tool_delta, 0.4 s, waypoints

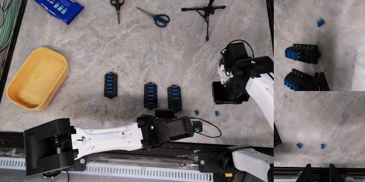R 270 741 206, 3 100 -2, 100 -3 -1, 30. L 100 787 154, 35 82 46, 3 48 -88, 0. Camera 845, -3 95 31, 100 3 0

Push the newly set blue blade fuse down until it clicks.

R501501497499501498499 L510494512519500497500
